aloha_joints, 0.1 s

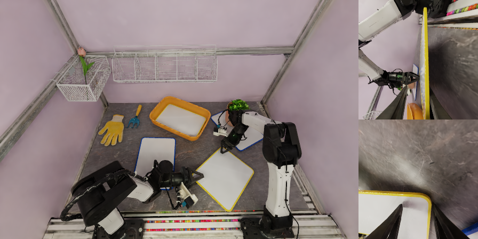R joints 6 129 95 -70 -21 -39, 360 -205 25, -26 33 -91, 62 -67 -42, 54. L joints -48 97 21 60 32 91, 180 -35 103, 13 -96 -25, -20 22 -95, 36. Camera -45 56 793, 63 -1 -77, -1 -100 0
[-0.845, 1.700, 0.361, 1.041, 0.566, 1.590, 0.39, 0.105, 2.252, 1.662, -1.225, -0.360, -0.684, 0.58]

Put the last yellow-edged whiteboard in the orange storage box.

[-0.845, 1.715, 0.355, 1.063, 0.566, 1.590, 0.25, 0.118, 2.270, 1.649, -1.226, -0.344, -0.694, 0.58]
